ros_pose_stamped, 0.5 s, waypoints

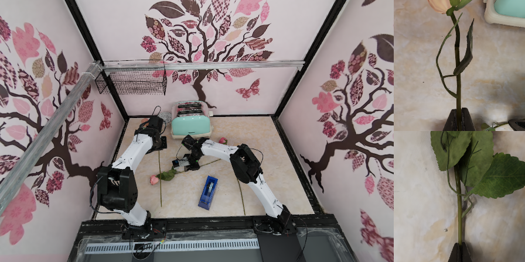R 300 114 14, -17 41 -90, 94 35 -2, 3. L 375 260 154, 40 4 -92, 10 -99 0, 3. Camera -128 70 884, 64 -2 -77, -3 -100 0
right_pose: {position: {x: 0.3002, y: 0.1140, z: 0.0144}, orientation: {x: -0.559, y: -0.797, z: -0.121, w: 0.194}}
right_gripper: {position: 0.0031}
left_pose: {position: {x: 0.3748, y: 0.2596, z: 0.1540}, orientation: {x: -0.977, y: -0.051, z: -0.205, w: 0.011}}
left_gripper: {position: 0.0034}

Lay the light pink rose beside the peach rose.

right_pose: {position: {x: 0.3034, y: 0.1113, z: 0.0574}, orientation: {x: -0.565, y: -0.798, z: -0.114, w: 0.177}}
right_gripper: {position: 0.0000}
left_pose: {position: {x: 0.3745, y: 0.2591, z: 0.1543}, orientation: {x: -0.978, y: -0.048, z: -0.204, w: 0.010}}
left_gripper: {position: 0.0000}
